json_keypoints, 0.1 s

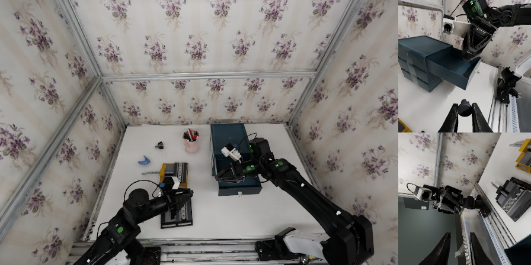R 202 -45 289, -13 96 -23, 30 -18 -94, 24. L 156 70 268, 40 -90 -17, -89 -43 17, 15. Camera -114 34 904, 66 -2 -75, -5 -100 -2
{"right": {"points": [217.5, -160.9, 316.7, 195.4, -41.1, 309.7, 208.6, -49.2, 268.4]}, "left": {"points": [107.7, 178.3, 287.4, 140.3, 62.7, 270.6, 171.5, 77.7, 264.4]}}

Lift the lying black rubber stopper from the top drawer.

{"right": {"points": [237.3, -168.3, 327.8, 193.8, -58.6, 296.6, 219.0, -68.4, 260.0]}, "left": {"points": [114.4, 171.0, 269.0, 161.1, 84.6, 199.3, 175.5, 98.2, 195.0]}}
